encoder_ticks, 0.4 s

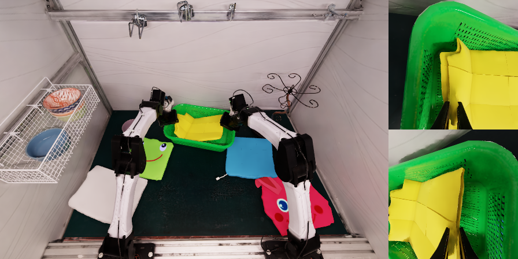R joints 18 131 113 -37 -8 39, 548 -103 110, 50 30 -81, -20 -87 -45, 15. L joints -9 145 134 -48 23 -9, 588 150 100, 41 -46 -79, -19 -89 42, 9. Camera -58 60 793, 64 -1 -77, -1 -100 0
2255,3540,3336,1628,1958,2494,15,1949,3693,3571,1498,2307,1940,9

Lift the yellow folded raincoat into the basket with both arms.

2251,3551,3321,1640,1952,2509,0,1943,3698,3551,1519,2305,1932,0
